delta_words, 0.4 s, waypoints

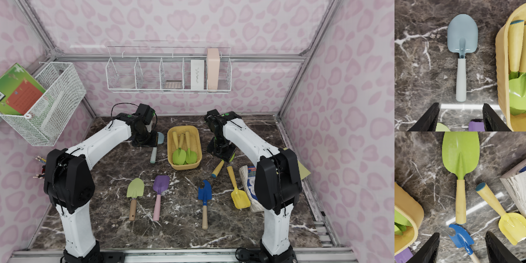R 99 680 412, 5 100 6, 85 -1 -53, 57. L -226 684 491, 0 94 33, 100 0 0, 53. Camera 803, 0 77 64, 100 0 0

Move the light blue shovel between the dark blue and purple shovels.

R close 1 L right 1 down 26 near 2 tipaway 1 open 1
